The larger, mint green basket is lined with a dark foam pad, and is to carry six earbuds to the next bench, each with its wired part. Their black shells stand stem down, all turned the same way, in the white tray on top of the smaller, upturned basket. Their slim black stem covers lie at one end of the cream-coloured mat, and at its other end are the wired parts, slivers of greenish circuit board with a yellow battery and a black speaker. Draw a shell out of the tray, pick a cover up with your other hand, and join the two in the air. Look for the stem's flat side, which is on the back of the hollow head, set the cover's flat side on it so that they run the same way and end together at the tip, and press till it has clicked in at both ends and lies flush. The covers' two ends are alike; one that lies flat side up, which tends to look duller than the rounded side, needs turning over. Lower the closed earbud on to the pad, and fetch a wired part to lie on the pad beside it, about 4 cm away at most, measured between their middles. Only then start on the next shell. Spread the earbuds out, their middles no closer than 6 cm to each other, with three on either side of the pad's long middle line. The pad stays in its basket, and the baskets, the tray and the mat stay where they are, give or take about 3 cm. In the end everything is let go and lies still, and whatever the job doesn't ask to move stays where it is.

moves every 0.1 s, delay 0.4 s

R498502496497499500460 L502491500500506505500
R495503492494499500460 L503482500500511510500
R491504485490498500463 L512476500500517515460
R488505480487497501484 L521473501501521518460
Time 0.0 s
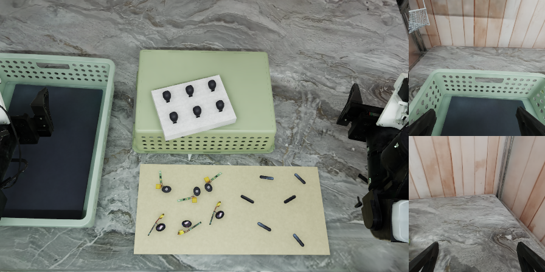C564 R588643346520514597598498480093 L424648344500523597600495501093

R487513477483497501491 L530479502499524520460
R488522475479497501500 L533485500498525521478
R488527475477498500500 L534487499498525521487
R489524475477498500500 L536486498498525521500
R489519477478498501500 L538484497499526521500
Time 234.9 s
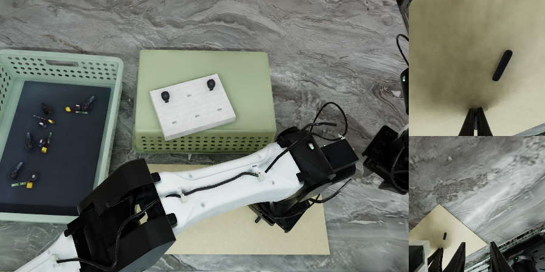C564 R581653305499600499575500434030 L538676296499600500574500433005

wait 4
L500498500500500500514
L500498500500500500513
L500499500500500500508
hold
hold
hold
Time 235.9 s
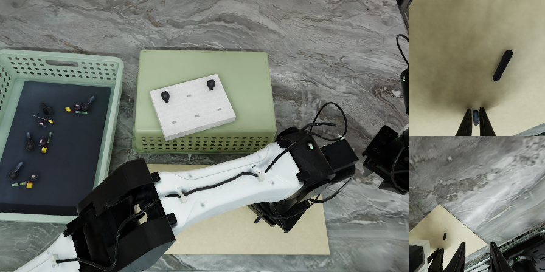C564 R581653305499600499575500434030 L538676296499600500574500433018

L499484502500507500514
L497469504500514500514
L498465505501516500508
L493462512501519499500
L485464516501521501500
L478462521502524501500
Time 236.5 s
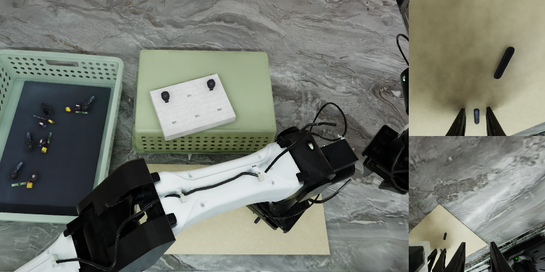C564 R581653305499600500575500434030 L537674295497600499572501431031

L478458527503525500500
R495502499 L477456527503526500500
R491504498 L479456526503527500500
R485506495 L478459525504527499500
R479509492 L476461524505527498500
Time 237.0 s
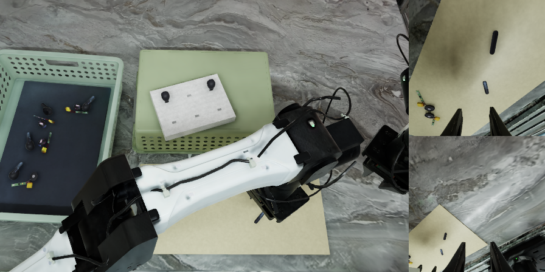C564 R581653305499600500575500434030 L534663298497600499556501417031

R477510491 L474463525505527498500
R477511492 L475465526506527498500
R477511492 L475471528506527499500
R477511492 L475475529506528499500
R477511492500503500500 L473481531506528501500
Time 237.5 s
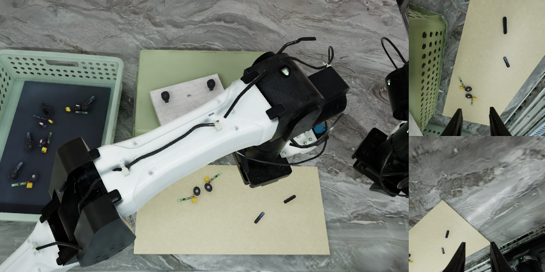C564 R575655303499600500576501435030 L525646308501600504528503404031

R477510493500503500500 L471484532505528502500
R478511493500503500500 L475491529504529503500
R478511493500504500500 L479496525503530504500
R478512492499504500500 L483497522503531503500
R477512492499504500500 L485497520504532503500
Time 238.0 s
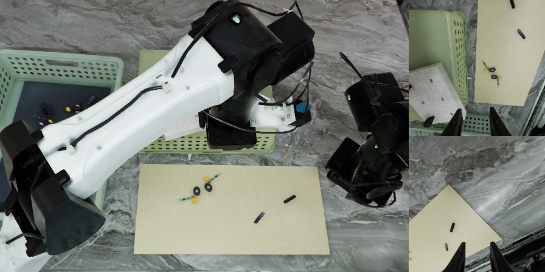C564 R566658301499600500577500436030 L515636317503600508502508400031

R477513492499503499500 L484498521503532503500
R478514491498503499500 L484498522503533503500
R479515491497504499500 L485498524503533502500
R479515491498504499500 L486499523502533502500
R479515491498504499500 L486499523503533501500
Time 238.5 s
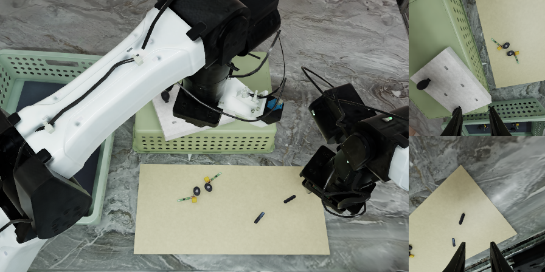C564 R556661299498600502577502436030 L505635325500600509466508406031

R478515490498503499500 L487499523503533501500
R479515491498503498500 L487500523502533501500
R479516491498503498500 L487501523501533501500
R479515491498504498500 L488501523502532500500
R481514493498504498500 L491503522501530500500
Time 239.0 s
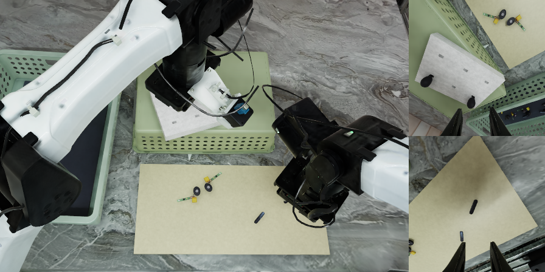C564 R546665296498600501577502436030 L497636332500600509435507424031

R486511495499503499500 L495508516500524500500
R489510497499503499500 L501508511500517499500
R491510498 L505509507499510498500
R492511497 L506510505498506498500
R493511497 L506509504498504498500
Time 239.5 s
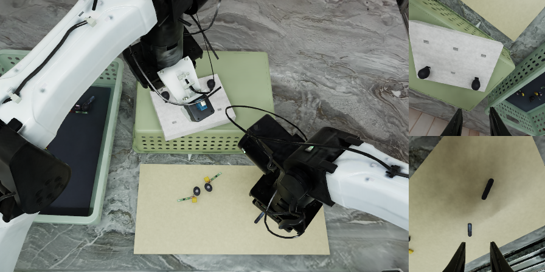C564 R538669292499600499576500435030 L490634339501599512414507450031

R496509497 L506509505498503498500
R498510498 L506509505498502498500
R500512497 L505509505
R501514497 L503507504
R503513495498500498500 L502502502
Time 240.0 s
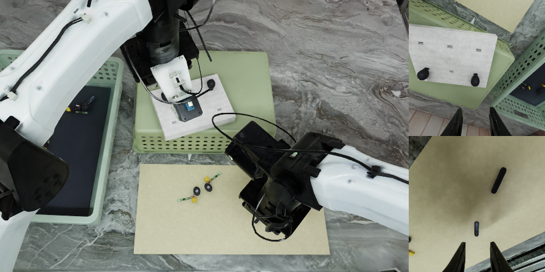C564 R534671292498600500575502434030 L490634339501599511410506456031

R503511495498500498500 L502499502
R503509495498500497500 L501499501
R503507495498500497500
R504507494498500497500
R504507495498500497500
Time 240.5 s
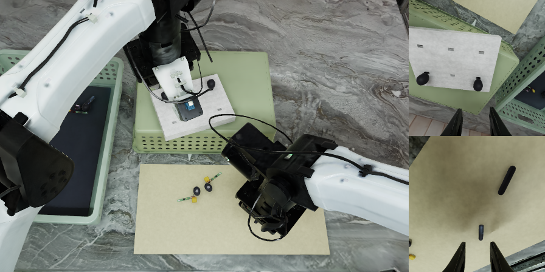C564 R533673293497600501575503434030 L491636340503600509410507458031

R504506495498500497500
R503504497
R502502498
R502500499
R502500500
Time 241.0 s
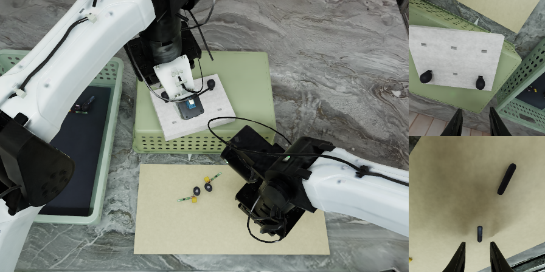C564 R534675292499600500575501433030 L491636341503599510410507458031

hold
hold
hold
hold
hold
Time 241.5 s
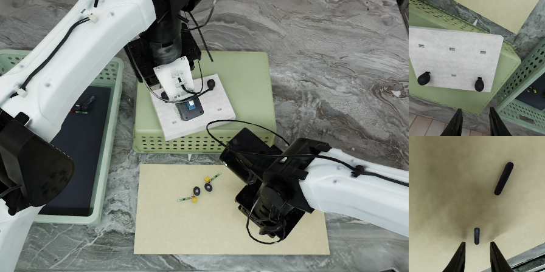C564 R534675292500600499575499433030 L491636341503600509410506458031

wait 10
L499504501499500500500
L498510503498499501500
L497516503497499502500
L498520504496499502500
L499525503495499503500
L500526503495499503500
L501526502494499503500
L501526502494500503500
L500523502495500503500
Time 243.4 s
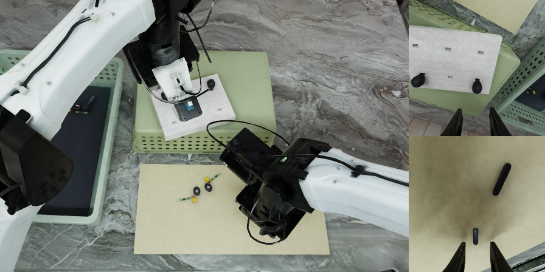C564 R534675292500600499575499433030 L490638341502600508410505457031

L500520501496500502500
L500516501496500502500
L500517501496500502500
L500518501496500502500
L500515501496500502500
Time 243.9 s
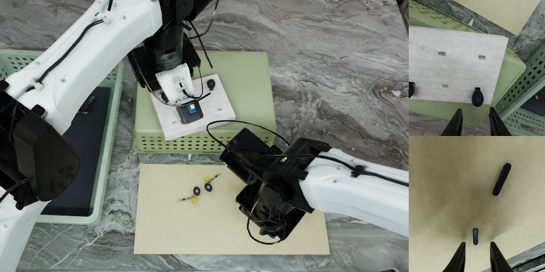C564 R534675292500600499575499433030 L490644342499600504410501457031

L500513501497500502500
L500512501497500501500
L500510500497499501500
L500510500
L500510500
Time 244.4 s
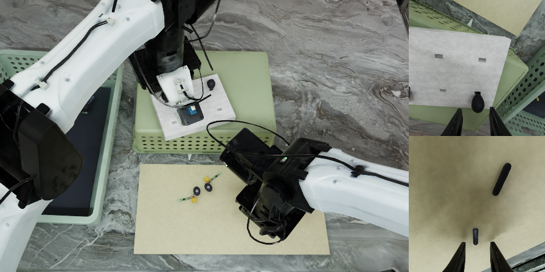C564 R534675292500600499575499433030 L490646342499600503410500457031

L500508500
L500505500
hold
L500498498
L500498498
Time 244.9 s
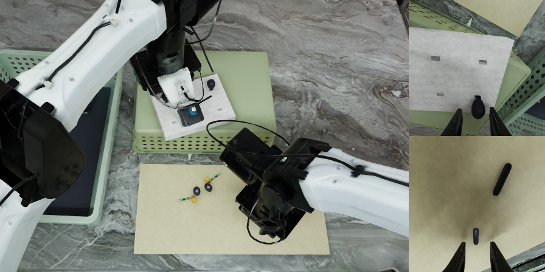C564 R534675292500600499575499433030 L490648342498600502410499456031

hold
hold
hold
hold
R500501502
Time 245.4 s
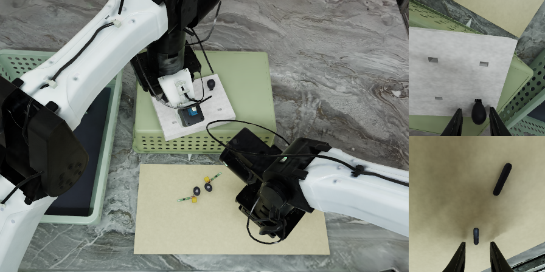C564 R534675292500600499575499433030 L490649342497600500410498456031

R500501505 L499499500501500501500
R500501505 L499498500
R500500504 L498499500
R500502502 L498498500
R500504501 L498499500
R500508501 L498499500
R500510501 L498499500
R501510501 L498499500
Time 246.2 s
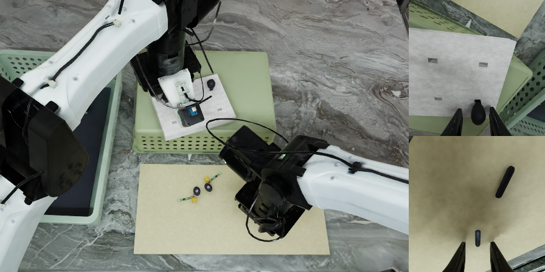C564 R534675293501600499575499433030 L490649342497600500410498456031

R502510499 L499498500
R503508498 L499497501
R504507497 L499497501
R504506497 L499497501
R504505497 L500496501
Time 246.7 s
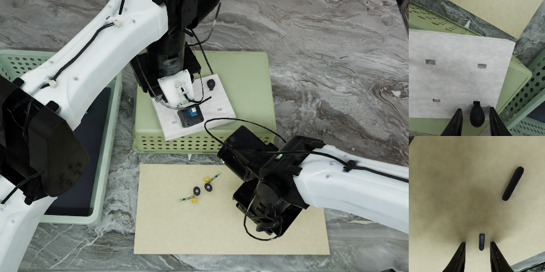C564 R533677293500600500575500434030 L490649342497600500410497456031

R504505497499500500476 L501495502501500499468
R504505497499500500476 L501496502501500499468
R504505497499500500489 L501496502501500499487
R504503498 L502497501501500499486
R504503497 L502497501501500499486
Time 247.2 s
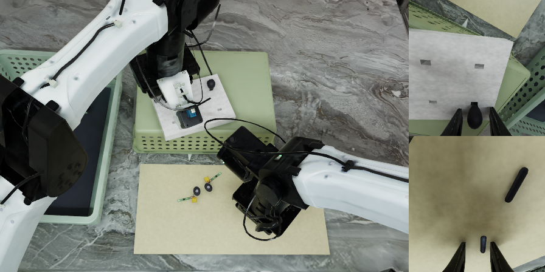C564 R533677294500600500575500434023 L489650341496600500410496456022

R503503497 L501498501
R503503497 L501493501502500499490
R503503497 L501489500
R503503497 L501487500503500498490
R503503497 L500487500503500498490
R503503497 L499490499
R503503497 L499495498501500499490
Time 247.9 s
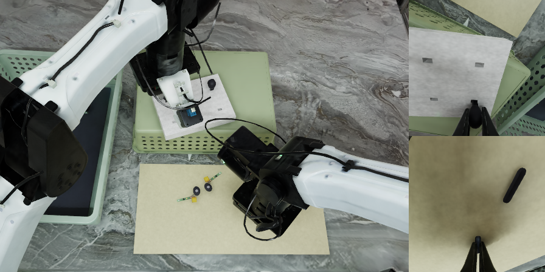C564 R533677294500600500575500434005 L490649342496600501410497456014

R503503497 L499497498
R503503497 L499496498500500500490
R503503497 L499498498
R503503497 L499500498
R503503497 L498501497
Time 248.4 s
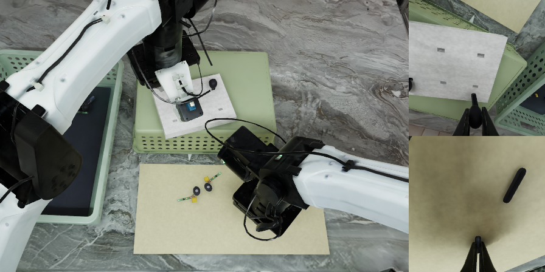C564 R533677294500600500575500434005 L490642342500600506410502456014

R503503497 L499501497
R503503497 L498501497
R503503497 L498503498
R503503497 L498503498
R503503497 L499504498
